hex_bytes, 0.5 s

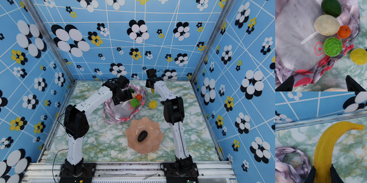R 124 783 722, 9 77 63, 99 2 -16, 21. L -91 738 528, 20 93 32, 92 -28 26, 89. Camera 888, 0 77 64, 100 0 0

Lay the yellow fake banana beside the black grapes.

6C480997A7F680180BFFF86599F8F17C87FB70C0C5
